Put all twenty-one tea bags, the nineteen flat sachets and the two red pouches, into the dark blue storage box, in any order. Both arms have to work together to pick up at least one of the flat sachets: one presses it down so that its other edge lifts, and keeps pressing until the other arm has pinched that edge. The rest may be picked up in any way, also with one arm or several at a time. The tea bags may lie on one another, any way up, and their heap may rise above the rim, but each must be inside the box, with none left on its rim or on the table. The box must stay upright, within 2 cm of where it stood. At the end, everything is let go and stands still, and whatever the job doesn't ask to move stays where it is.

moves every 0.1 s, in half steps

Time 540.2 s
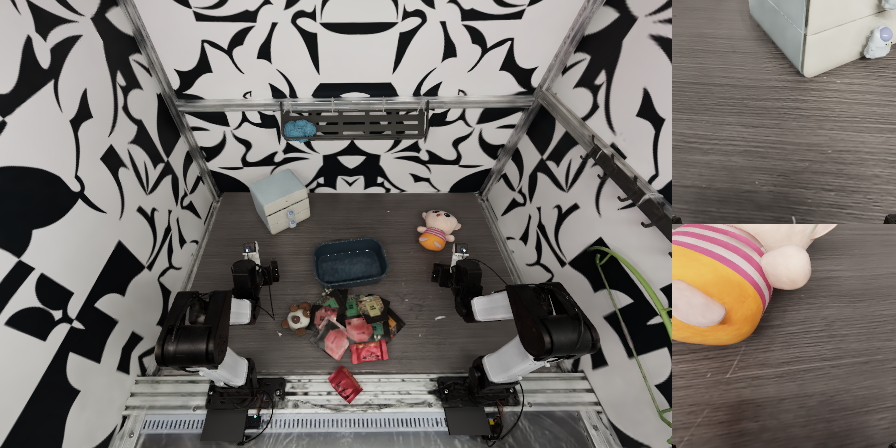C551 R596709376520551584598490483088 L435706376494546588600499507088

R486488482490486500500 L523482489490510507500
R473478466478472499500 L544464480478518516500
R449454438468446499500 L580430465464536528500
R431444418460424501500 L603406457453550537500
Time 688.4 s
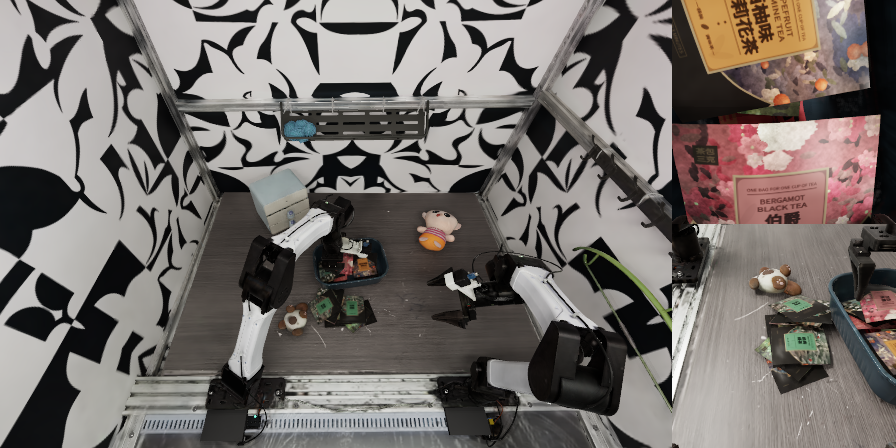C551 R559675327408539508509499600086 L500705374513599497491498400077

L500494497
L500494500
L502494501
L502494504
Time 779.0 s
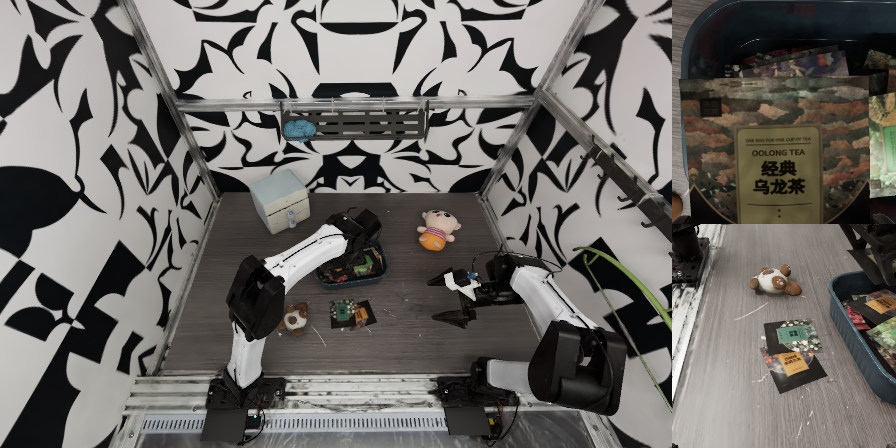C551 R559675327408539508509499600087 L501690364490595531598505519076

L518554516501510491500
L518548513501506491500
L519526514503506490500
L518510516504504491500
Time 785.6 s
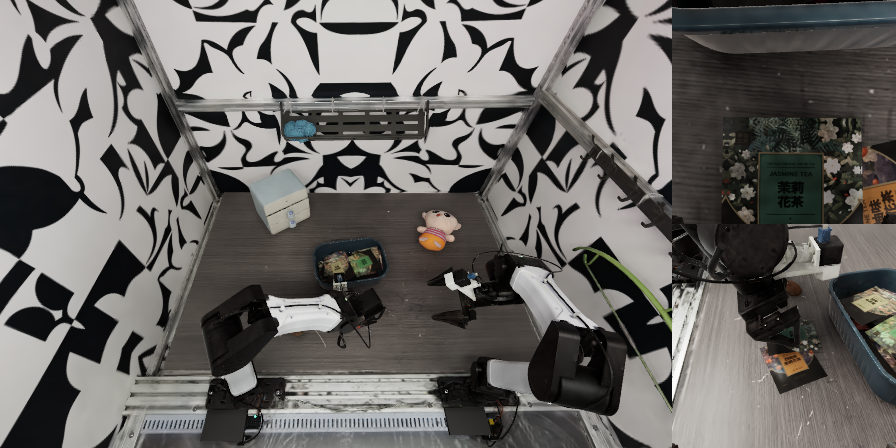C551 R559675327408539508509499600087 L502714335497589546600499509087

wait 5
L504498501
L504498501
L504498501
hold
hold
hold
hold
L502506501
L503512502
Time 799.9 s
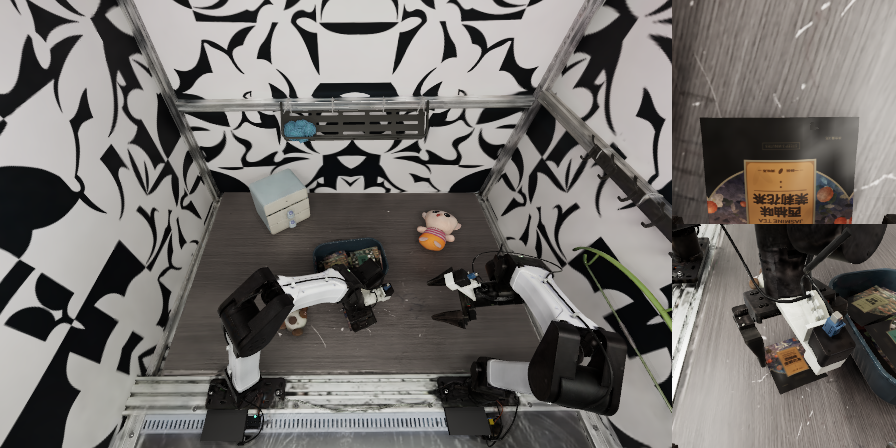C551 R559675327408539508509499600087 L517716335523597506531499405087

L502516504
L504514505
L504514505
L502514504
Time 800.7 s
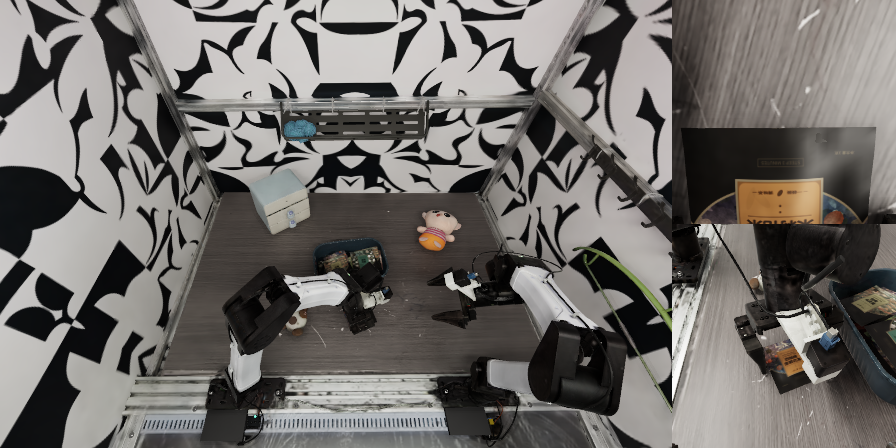C551 R559675327408539508509499600087 L517720335523597506531499405087

L497510500
L497510498
L497510498499500502495
L497510498499500502495
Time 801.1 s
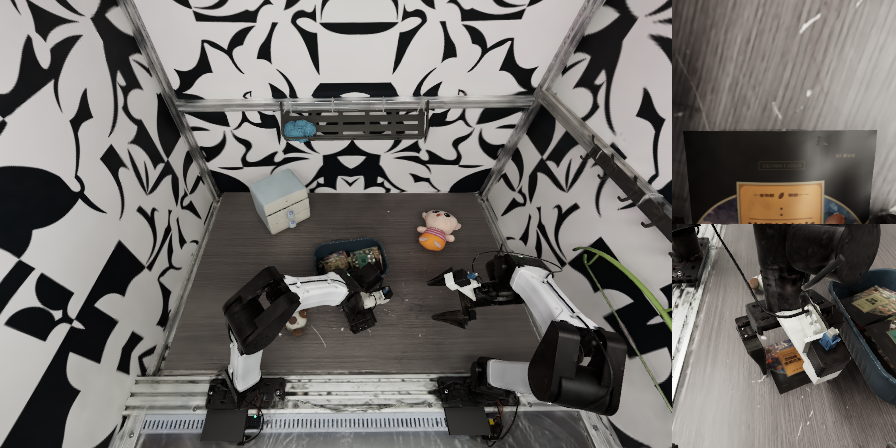C551 R559675327408539508509499600087 L517720335524597507531499405084

L496510499499500502495
L494510498499500502495
L495510496499500502495
L494510495499500502495
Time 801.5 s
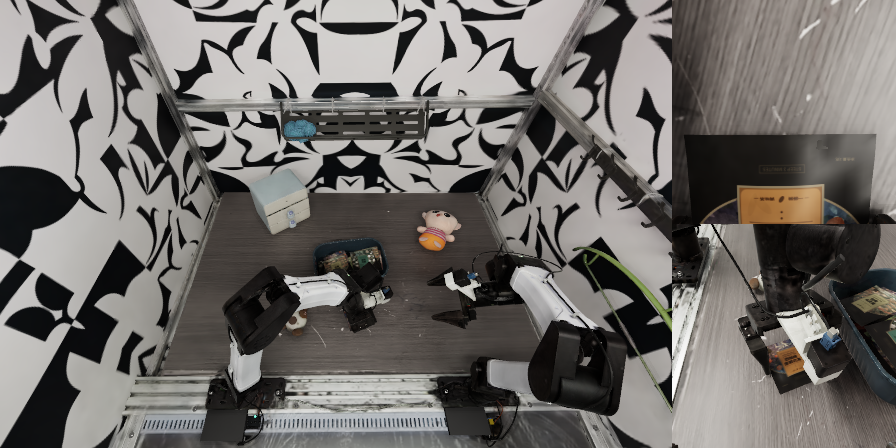C551 R559675327408539508509499600087 L518720335524597507531499405079

L494510495498500503495
L494510495498500503495
L492510497498500503495
L492510497498500503509
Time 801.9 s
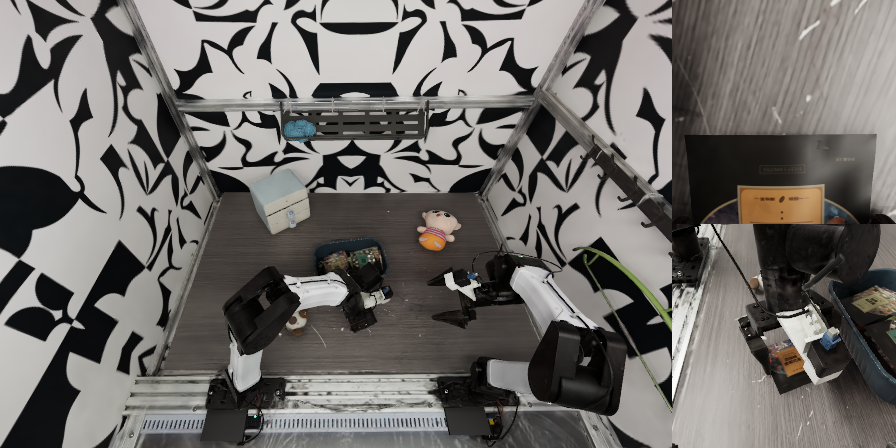C551 R559675327408539508509499600087 L518720335525597507530499405077

L492510497
L494510495
L494510495
L494510495
L492510497
L494510495
L494510495
L494478495
L498444493
L498406496
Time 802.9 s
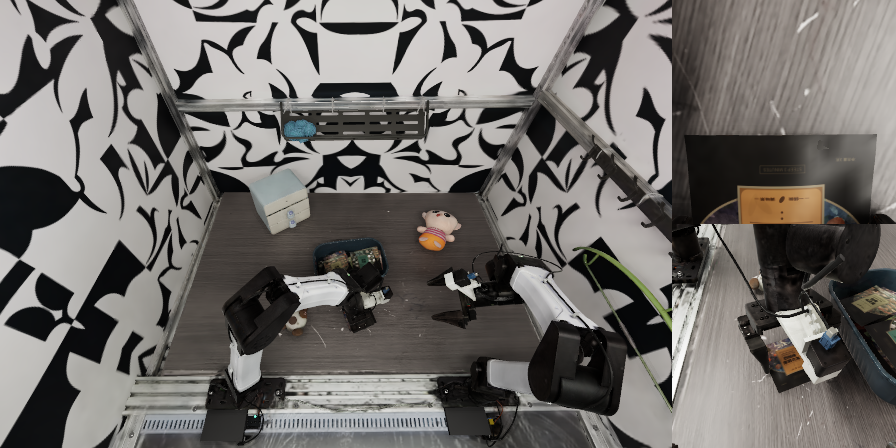C551 R559675327408539508509499600087 L517720335523597506531499405078

L503366502
L498324530505504496500
L487298548505510496500
L457326590503516500500
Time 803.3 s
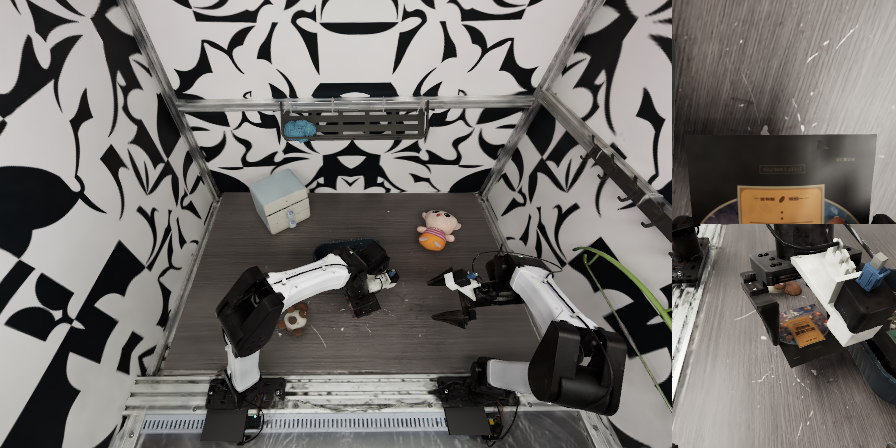C551 R559675327408539508509499600087 L519698341523597507530500405078

L427364620498522506500
L405428636493528512500
L405478636489532515500
L432526586487532511500
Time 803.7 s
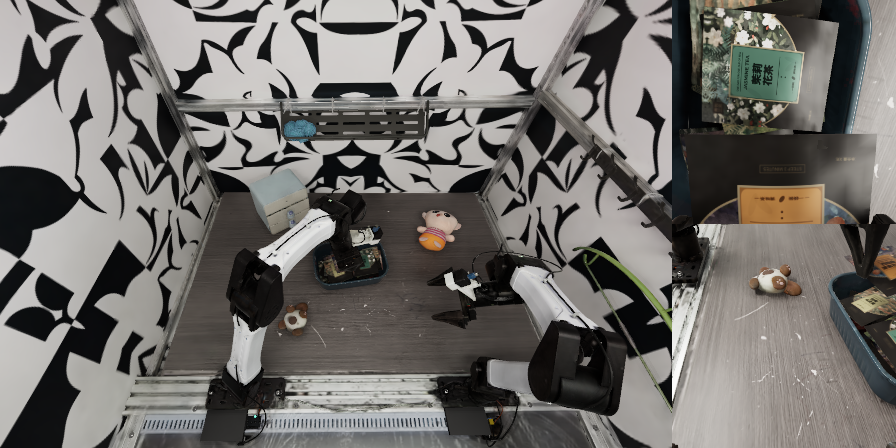C551 R559675327408539508509499600087 L506688369520598507527502404078

L460546545489530505500
L486542505493524500500
L507534490498520496500
L512514494500514493500
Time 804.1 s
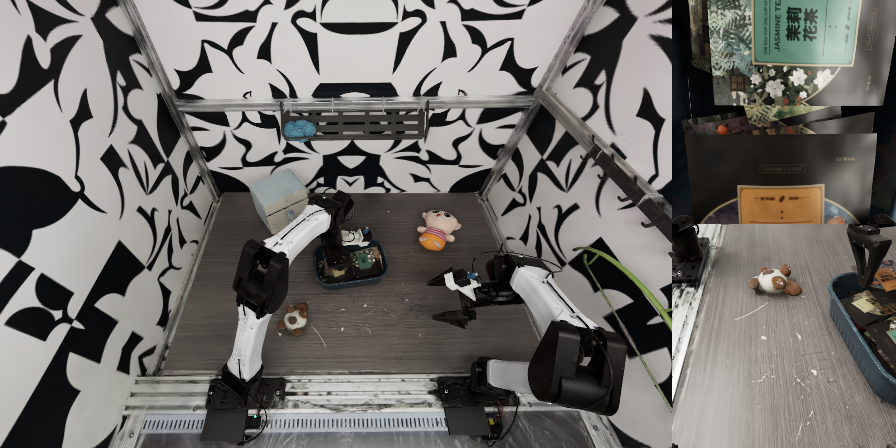C551 R559675327408539508509499600087 L500698372515599501520498402078

L514498498503510492500
L516482502504508491500
L514480501504508491500
L512480497501506491500
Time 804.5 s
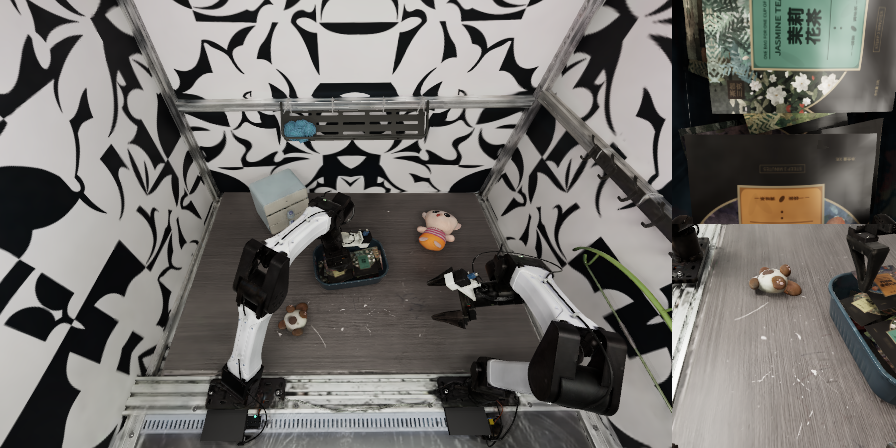C551 R559675327408539508509499600087 L501699373516599502518499402078

L512480494500506493500
L509480494500506493500
L507482498501504496500
L504482498
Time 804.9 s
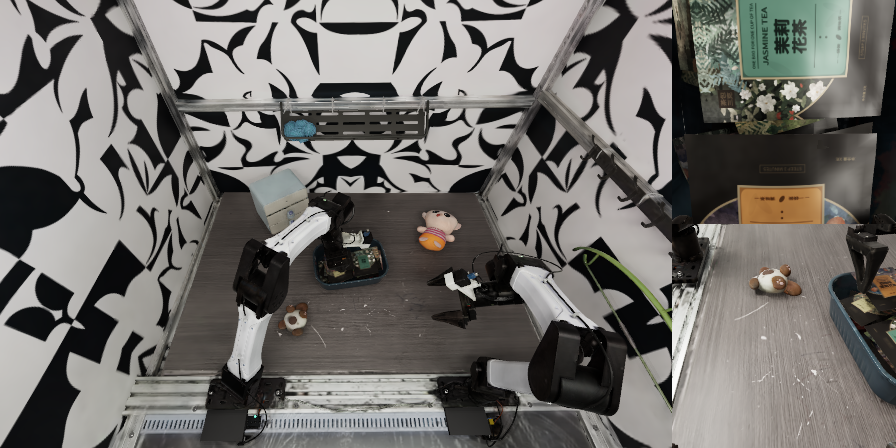C551 R559675327408539508509499600087 L502699372519598500516497401078

L503482500
L503482502
L503484502
L502488501
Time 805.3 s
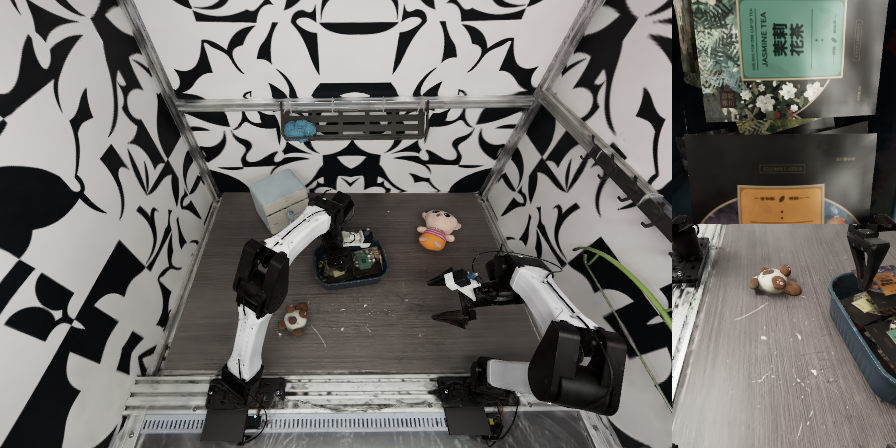C551 R559675327408539508509499600087 L502697372519598500516497401078

L500492500
L500494500
hold
hold
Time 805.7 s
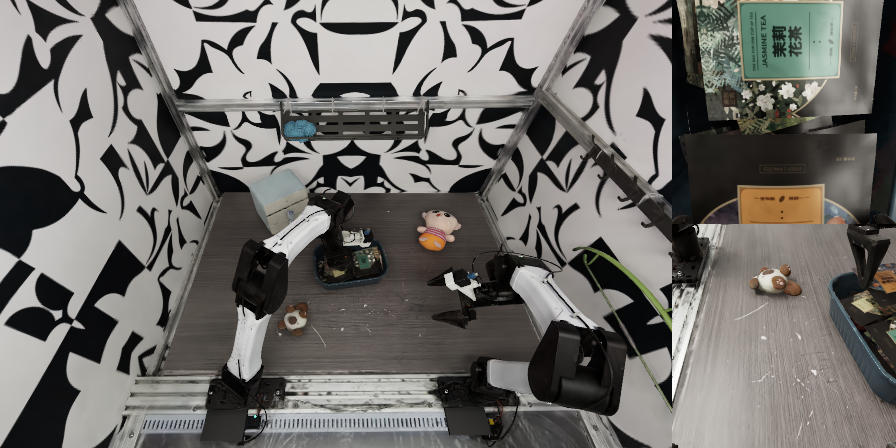C551 R559675327408539508509499600087 L502696372519598501515498401078

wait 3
L499512504
L499524509
L499534512
L499546512
L497544508499500502514
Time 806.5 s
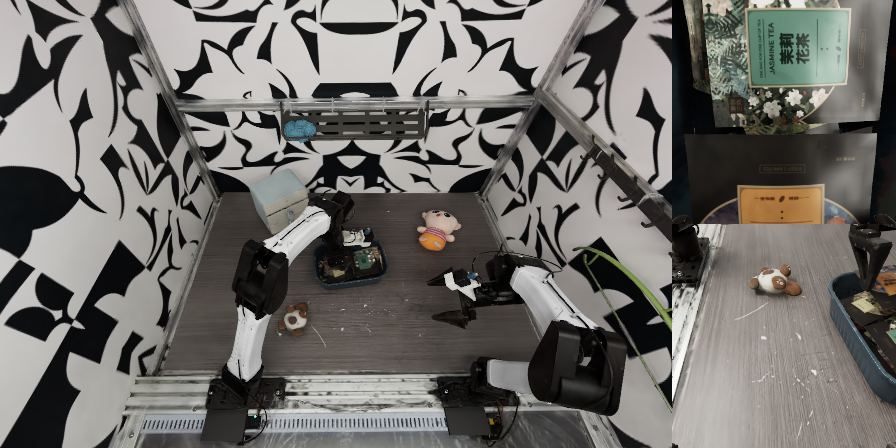C551 R559675327408539508509499600087 L503697373520598503515499401079

L494540505496500502510
L493534502496500502507
L493532502
L493532500495500504500
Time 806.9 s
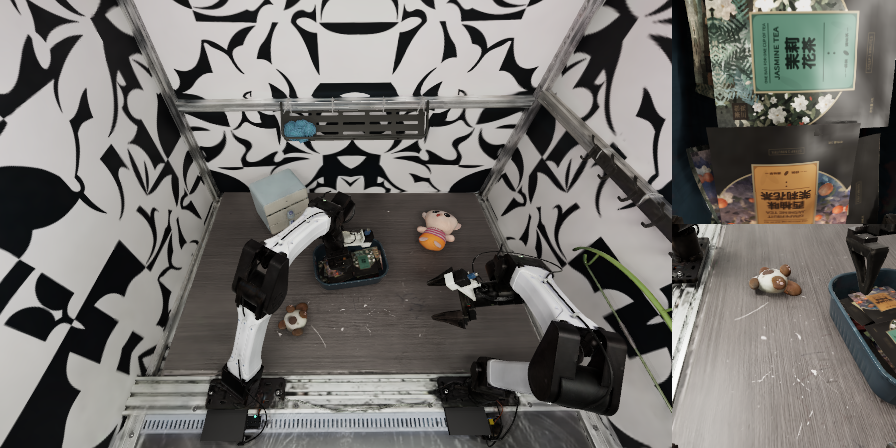C551 R559675327408539508509499600087 L503698374521598503515500401087

L493532500495500504500
L495494496495500504500
L498454496495500504500
L506428492499472504500
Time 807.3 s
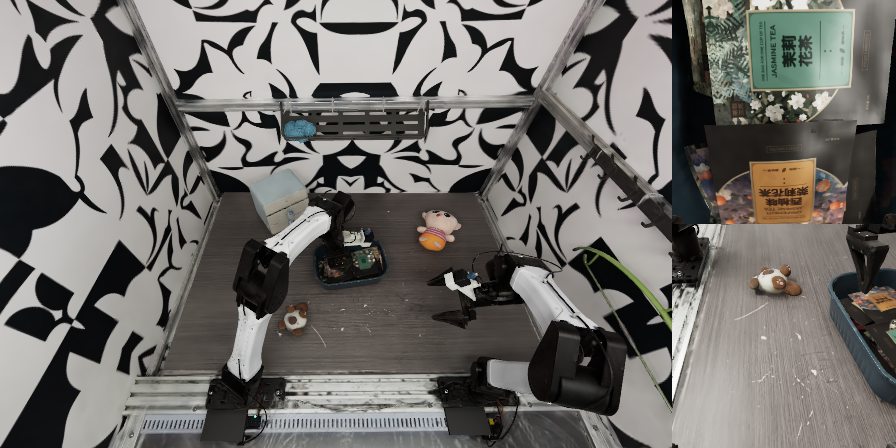C551 R559675327408539508509499600087 L503696374521598503516500401087

L512416484504446505500
L508434471505414506500
L512434467510394503500
L513424472520378497500
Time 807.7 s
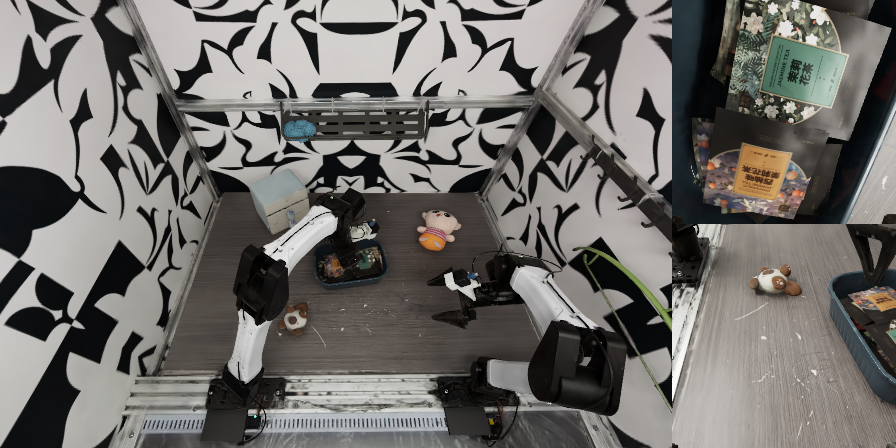C551 R559675327408539508509499600087 L507689370516598509541501409087

L508426479525370493500
L509432484527366487500
L508436486530364482500
L505438489532366476500
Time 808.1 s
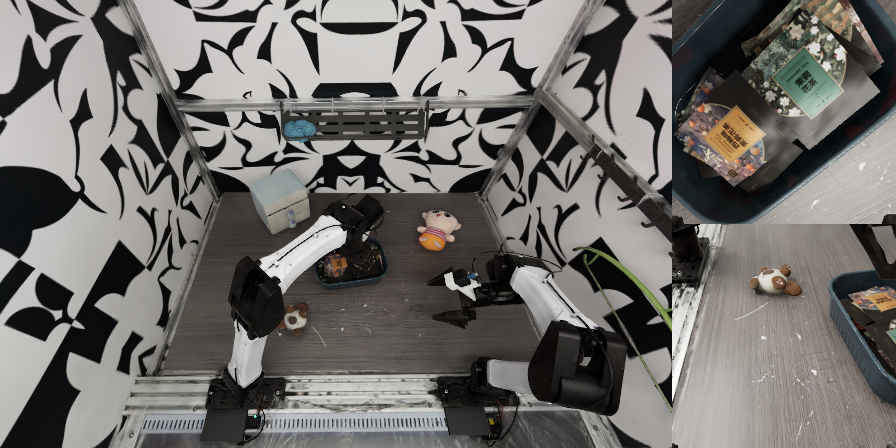C551 R559675327408539508509499600087 L511680364510596525583506445087

L504434491536370472500
L498440496534388473500
L493444502533406475500
L486454509527434483500
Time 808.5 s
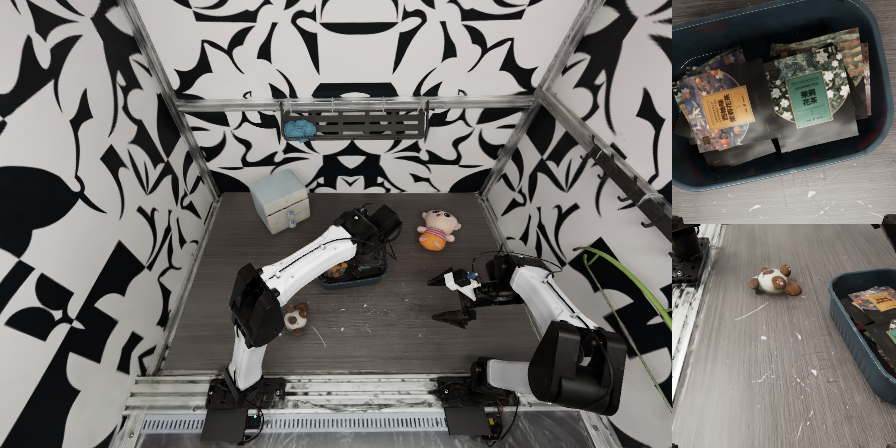C551 R559675327408539508509499600087 L514675360502592540600499497087

L482460514521456488500
L482464514516472495500
L485468511515482496500
L486468509514488498500
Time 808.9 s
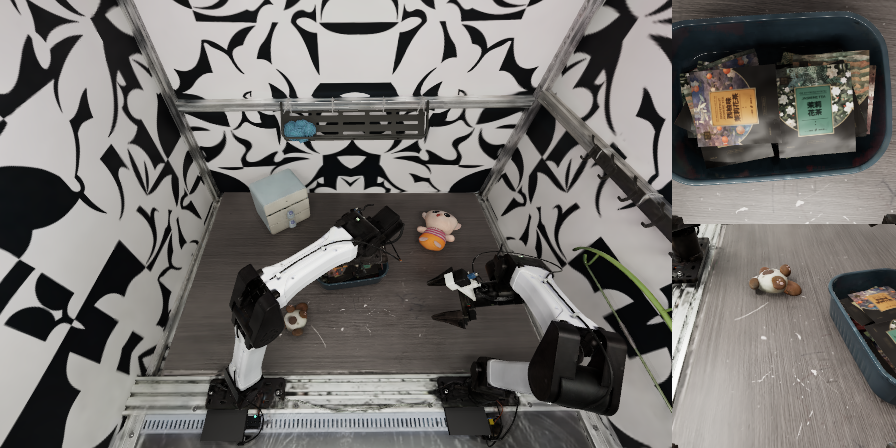C551 R559675327408539508509499600087 L514674360500590543600496509087

L486468509513490499500
L490472507510494500500
L494480505507496500500
L498488503
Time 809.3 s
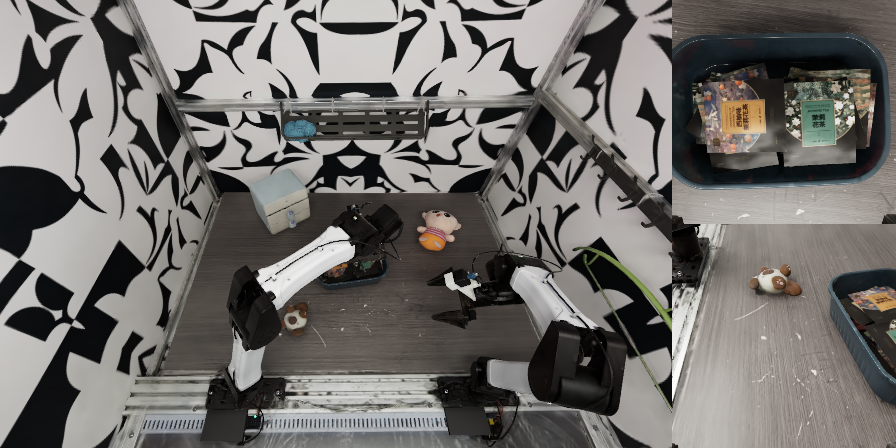C551 R559675327408539508509499600087 L512671361498588547599495512087

L500494500
hold
hold
hold
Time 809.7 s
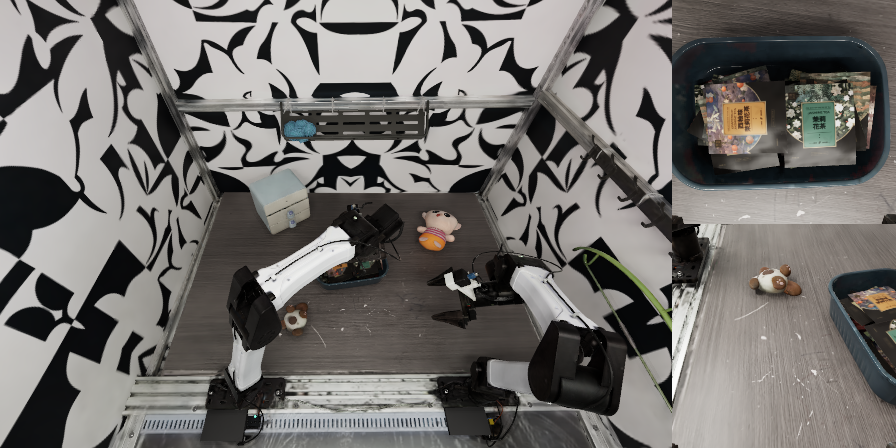C551 R559675327408539508509499600087 L512670362498588548599496512087

hold
hold
hold
hold
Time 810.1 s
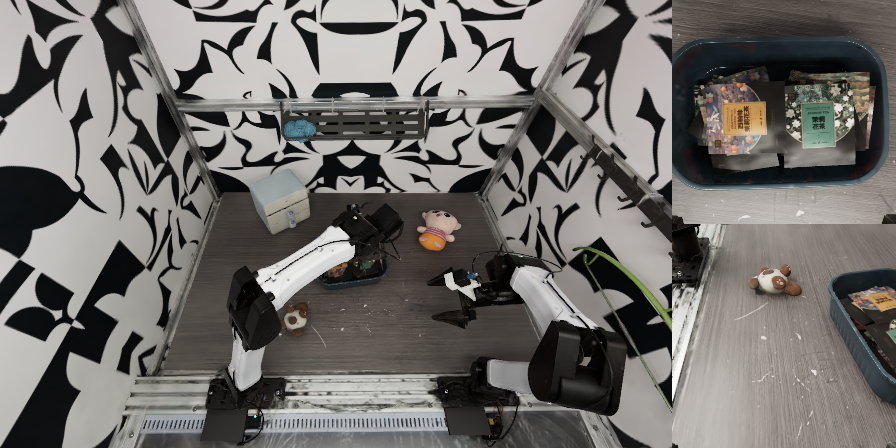C551 R559675327408539508509499600087 L512670362498588548599496512087

hold
hold
hold
hold
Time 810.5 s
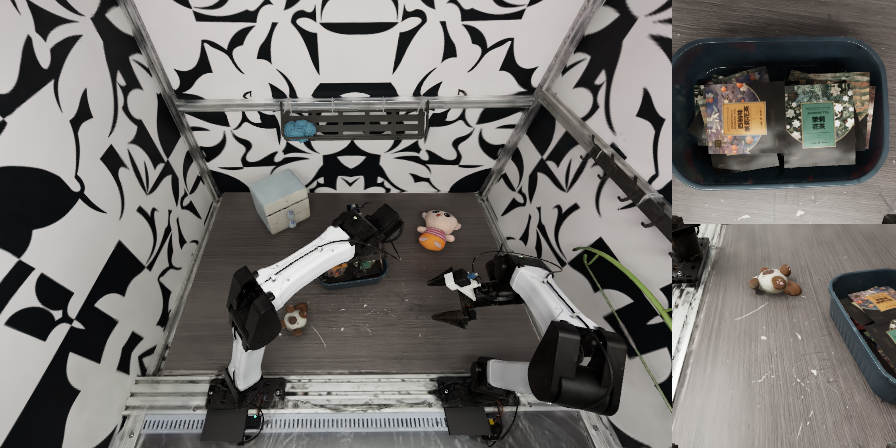C551 R559675327408539508509499600087 L512670362498588548599496512087

hold
hold
hold
hold
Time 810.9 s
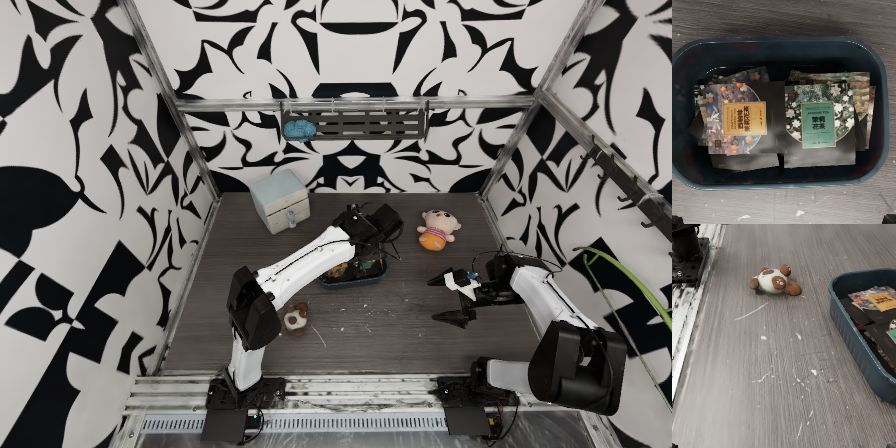C551 R559675327408539508509499600087 L512670362498588548599496512087

done
